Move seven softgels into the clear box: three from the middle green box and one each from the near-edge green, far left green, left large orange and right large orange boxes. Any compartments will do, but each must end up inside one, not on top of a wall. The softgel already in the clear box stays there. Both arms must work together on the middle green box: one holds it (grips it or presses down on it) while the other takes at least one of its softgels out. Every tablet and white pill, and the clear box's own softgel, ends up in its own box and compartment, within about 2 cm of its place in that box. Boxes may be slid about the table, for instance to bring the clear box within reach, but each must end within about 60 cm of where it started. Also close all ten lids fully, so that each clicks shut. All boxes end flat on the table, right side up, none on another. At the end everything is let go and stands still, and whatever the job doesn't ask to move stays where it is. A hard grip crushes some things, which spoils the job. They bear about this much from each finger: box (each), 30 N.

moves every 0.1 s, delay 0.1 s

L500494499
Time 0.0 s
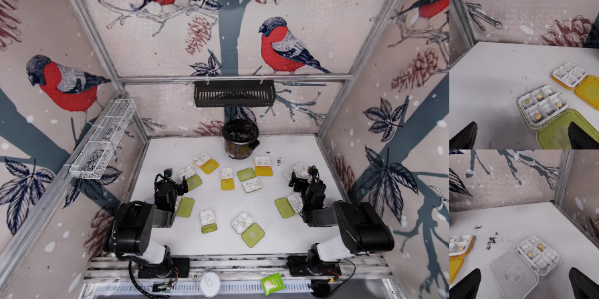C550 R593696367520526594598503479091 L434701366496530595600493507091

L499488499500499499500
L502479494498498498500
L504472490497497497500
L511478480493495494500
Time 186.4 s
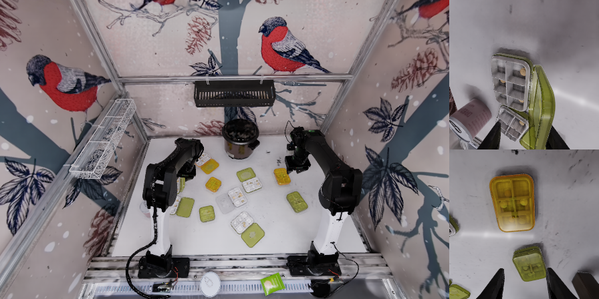C550 R580691369503600495600497505042 L440703366464593493590537522042

L480490495503494498500
L484492495502495498500
L490493496502497498500
L494494497502498498500
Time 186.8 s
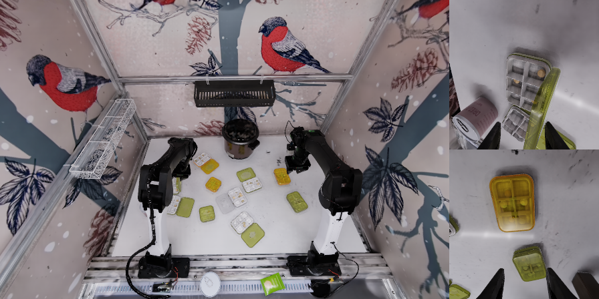C550 R580691369503600495600497505042 L435702366464593492589537527042

L497493497502499498500
L497493498502499498500
L497493498502499498500
L497493498502499498500
L498494498
L499496499
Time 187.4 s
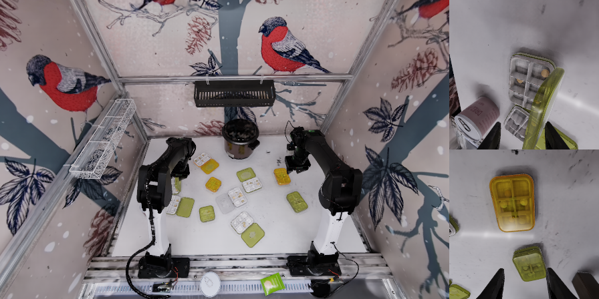C550 R580691369503600495600497505042 L434701365464593493589536528042

hold
L502502500
L501502500
L501502500
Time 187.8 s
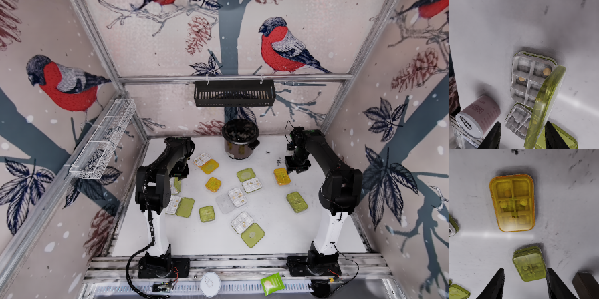C550 R580691369503600495600497505042 L434700365466594493589535529042

hold
hold
hold
hold
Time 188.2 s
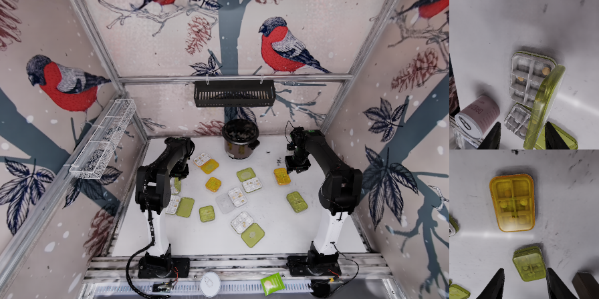C550 R580691369503600495600497505042 L434701365466594493589535528042

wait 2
L496501500
L493502500500499501500
L484504499499497501500
L476505498499495501500
L472509497497493501500
L472512496496492501500
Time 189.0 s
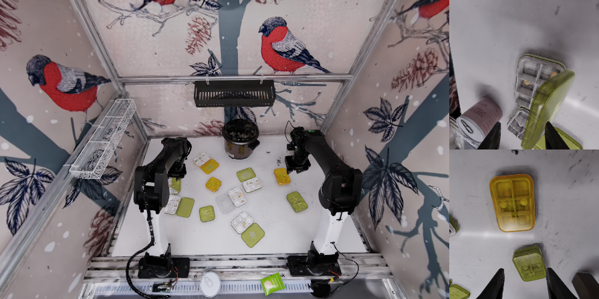C550 R580691369503600495600497505042 L428702364466594491588535533042

L476517497495493501500
L480524497493495501500
L486528498491496501500
L490529499491497501500
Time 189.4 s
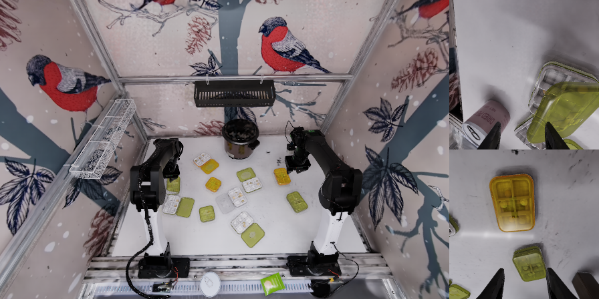C550 R580691369503600495600497505042 L421705363467593485585536538042

L493525500492499501500
L495521502494499501500
L496518502495499501500
L497517502495500501500
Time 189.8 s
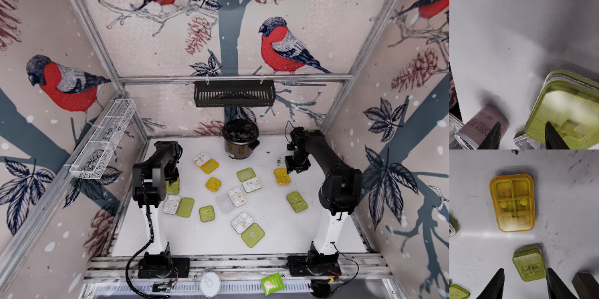C550 R580691369503600495600497505042 L420711363467592479585539536042

L497511502497500501500
L497509502
L497509502
L497510502
L497509502
L497509502
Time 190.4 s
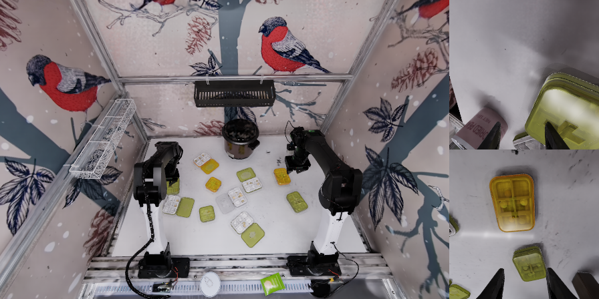C550 R580691369503600495600497505042 L420712363467592478585539536042

L497509502
L497509502
L497509502
L497509502
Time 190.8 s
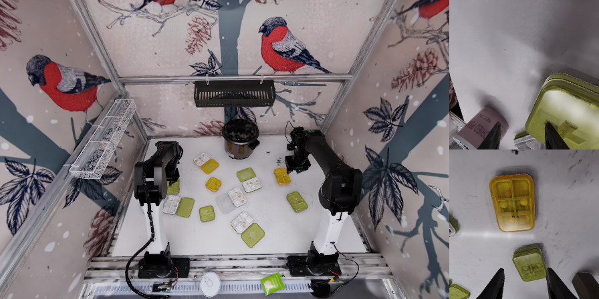C550 R580691369503600495600497505042 L420712363467592477585539535042

L497509502
L498509502
L498509502
L497509502
L497509502
L497509502
L499503502
L501498503
L504487504501500501500
L508477504502500500500
L512476501503501498478
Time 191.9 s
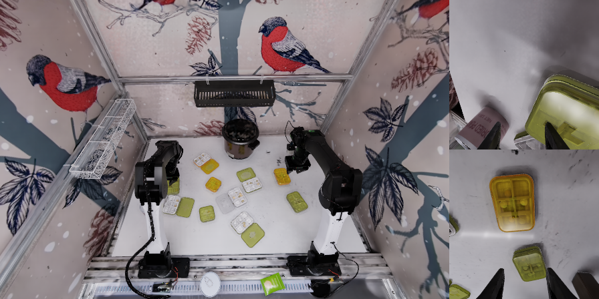C550 R580691369503600495600497505042 L420711365467592477585539535042

L515476494502501496478
L526481484503503491488
L538481479505506487500
L552480473510510482500
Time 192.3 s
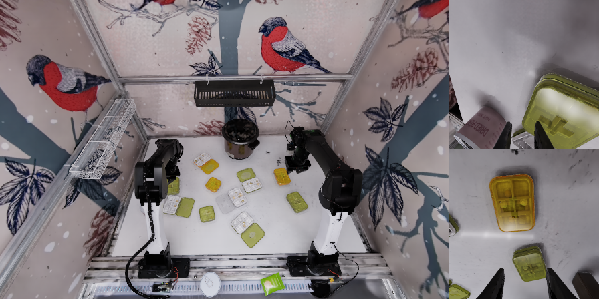C550 R580691369503600495600497505042 L423710362471593478587535534021

L561480475516512479500
L566482476520513477500
L567484478522513477500
L563487482522513479500
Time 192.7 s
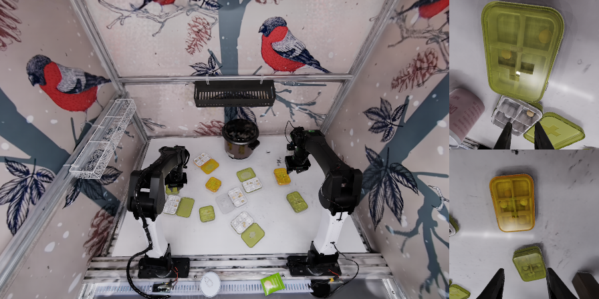C550 R580691369503600495600497505042 L440707351486599492595515526021

L560488484522512480500
L549492489520510484500
L541495492518508486500
L529503498514505490500
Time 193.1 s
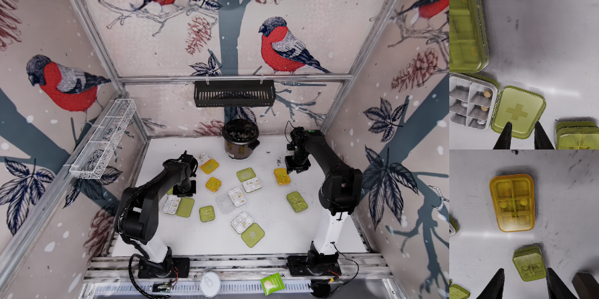C550 R580691369503600495600497505042 L453708344500600509599499514021

L522511500511503492500
L515511503509501494500
L512508504507501494500
L511500505506500495500
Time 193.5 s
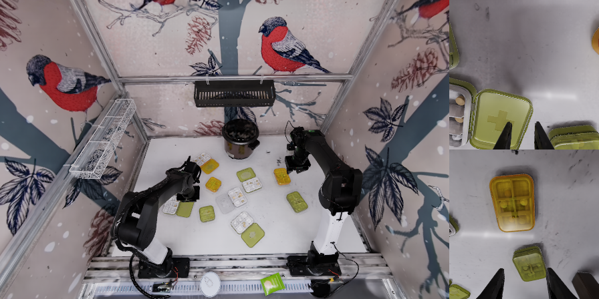C550 R580691369503600495600497505042 L456714343503599514599495512021

L510496504505500495500
L508496501503500496500
L508496498502501497500
L507496497501501497500
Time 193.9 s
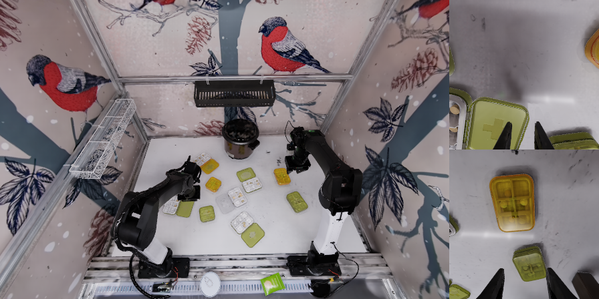C550 R580691369503600495600497505042 L457714345505598517599493512021

L507496496501501497500
L506496496
L504496497
L503494500
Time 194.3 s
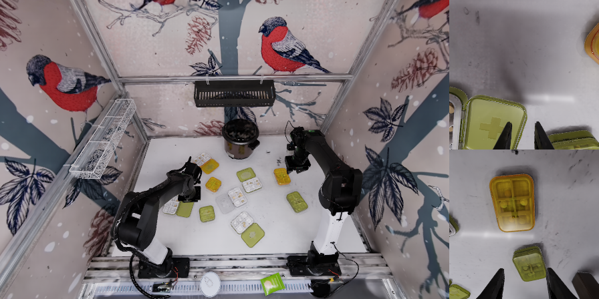C550 R580691369503600495600497505042 L458714343506598516599492511021

L501495502
L501497502
hold
hold
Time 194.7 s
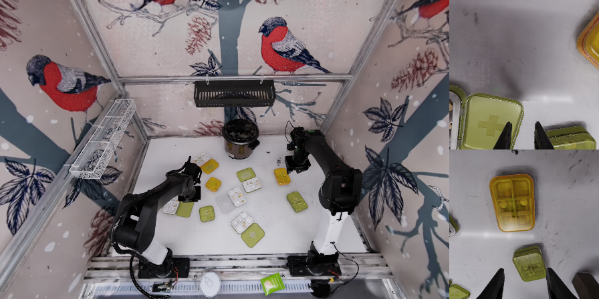C550 R580691369503600495600497505042 L459713343507598518599490511021

hold
L499501501
L499503500499500501500
L499507500497500501500
L498511499495500502500
L498515499494500502500
L498516500493500503500
L499513502494500502500
L500511504496500502500
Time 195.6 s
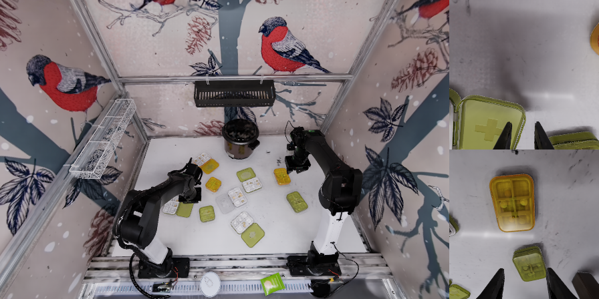C550 R580691369503600495600497505042 L458717343506599512599493511021

L500509504497500501500
L499508504497500501500
L499506504
L500504504
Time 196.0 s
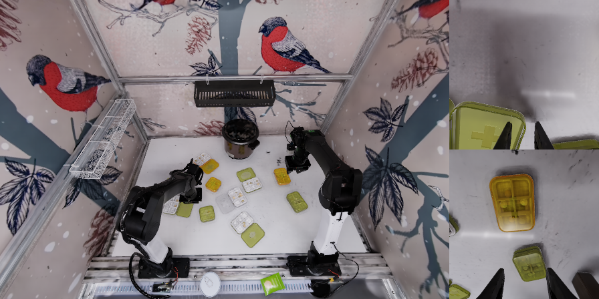C550 R580691369503600495600497505042 L458719343505599510599494512021

L500503504
L499503504
L499503502
L499502500
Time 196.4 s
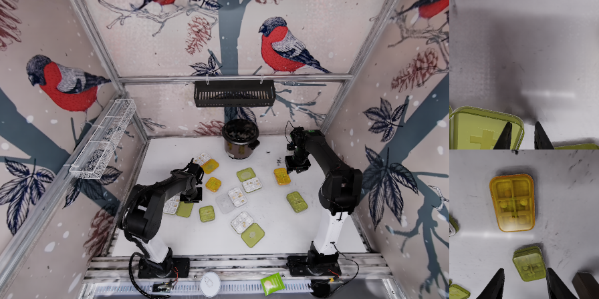C550 R580691369503600495600497505042 L459719344505599510599494512021

hold
hold
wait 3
L500501499499500501485
L500501499499500501485
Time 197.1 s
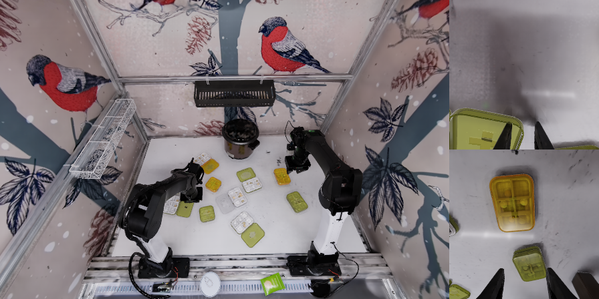C550 R580691369503600495600497505042 L459719344505599510599494512012

L499501498499500500494
L499501498
L499501498
hold
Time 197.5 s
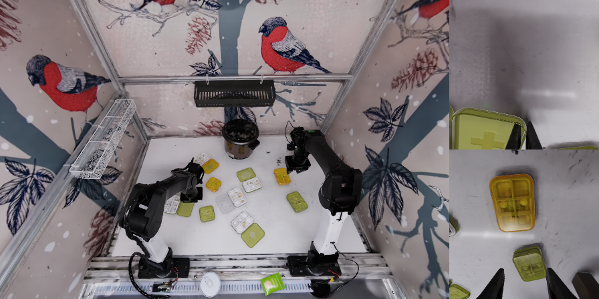C550 R580691369503600495600497505042 L459720344504599509599494512005

L500494500502500500500
L501488501504500499500
L503483502506501498500
L504477504508501496500
L505478502506501493500
L506483499502502491500
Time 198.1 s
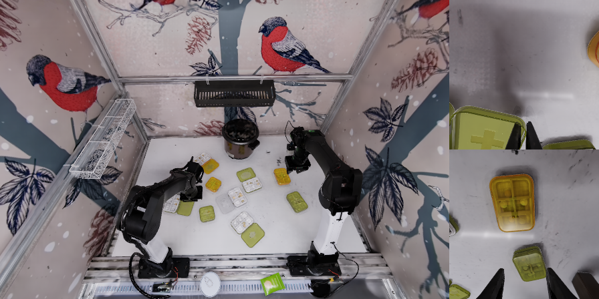C550 R580691369503600495600497505042 L460716345508599514599491511005

L507484495497504485500
L507482494495505480500
L505475496494505475500
L507469499495505470500
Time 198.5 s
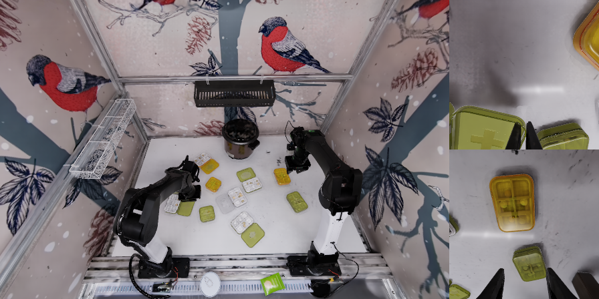C550 R580691369503600495600497505042 L460714343522597507597477511005

L507467501497505468500
L506469501498505466500
L505472500498505466500
L504474501498505466500
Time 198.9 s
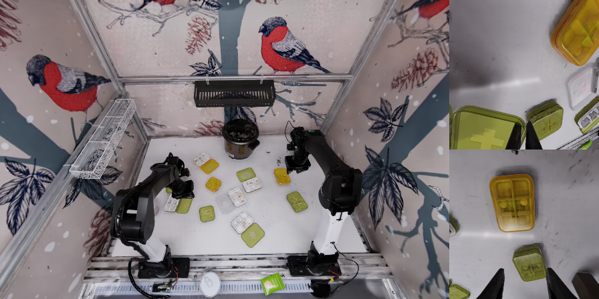C550 R580691369503600495600497505042 L457707345549587503586451512005

L502476501499505466500
L500476502500504466500
L497478501500503467500
L496480501500502468500
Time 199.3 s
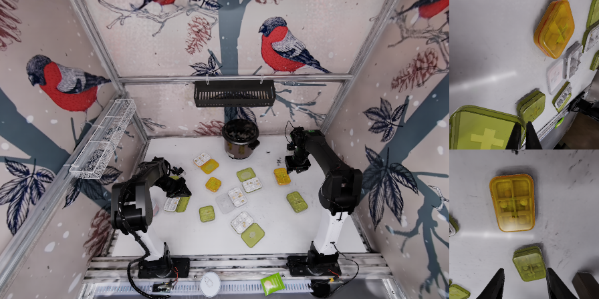C550 R580691369503600495600497505042 L454704346572569499568428514005

L497482499498501473500
L497484498496500477500
L500487497496500483500
L501491496495499487500
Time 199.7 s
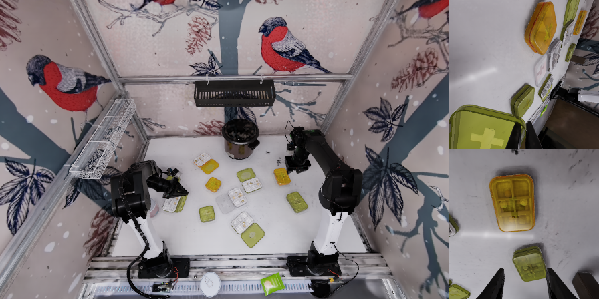C550 R580691369503600495600497505042 L451704346585553496552417517004

L503494496496498491500
L503496497497498494500
L502496498498498496500
L502495498498498496500
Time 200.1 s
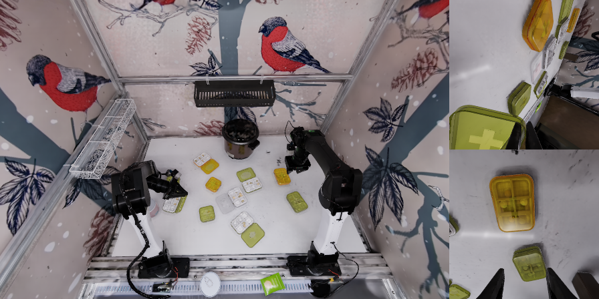C550 R580691369503600495600497505042 L451704346587549495549415519004

L502495498498498496500
L502495498498498496500
L502495498498498496500
L502495498498498496500
L502496498498498496500
L502496498498499497500
L502497498
L502498499
